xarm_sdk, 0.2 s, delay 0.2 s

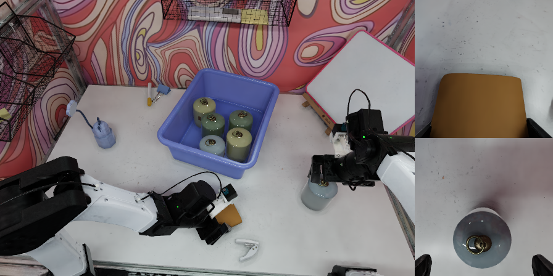R 264 -304 140, 36 0 -93, -1 -100 0, 93. L 186 -23 18, 33 -59 -73, -86 -51 2, 74. Camera -123 -3 736, 64 4 -77, 6 -100 0
right.set_servo_cartesian([264.2, -303.5, 140.2, -179.9, -21.1, -0.4])
right.set_gripper_position(845)
left.set_servo_cartesian([185.9, -22.9, 18.1, 178.5, -42.7, -58.2])
left.set_gripper_position(676)

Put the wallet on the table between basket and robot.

right.set_servo_cartesian([264.0, -303.5, 140.2, -179.9, -21.0, -0.4])
right.set_gripper_position(850)
left.set_servo_cartesian([186.9, -38.3, 20.5, 179.1, -47.7, -59.7])
left.set_gripper_position(500)
